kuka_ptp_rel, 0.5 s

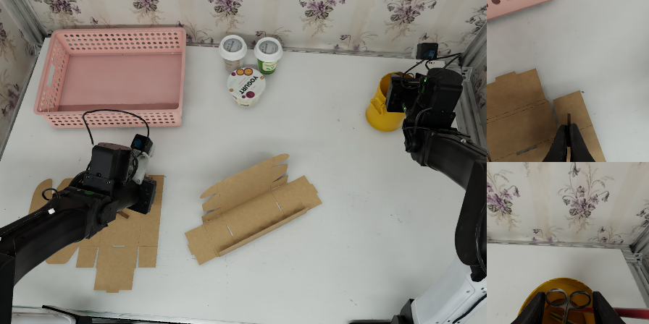R joints -8 109 60 24 -1 -4, 526 -362 138, 91 -9 -40, -8 -100 5, 44. L joints -16 86 35 -6 4 3, 318 207 33, 51 -20 -83, -34 -94 2, 1. Camera -24 -2 842, 44 0 -90, -1 -100 0

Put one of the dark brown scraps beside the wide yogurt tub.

R: PTP_REL {A1 -0.17, A2 0.03, A3 0.02, A4 0.11, A5 0.01, A6 -0.03}
R: GRIP(38.7)
L: PTP_REL {A1 -0.03, A2 0.26, A3 -0.07, A4 0.33, A5 0.05, A6 -0.04}
L: GRIP(0.0)
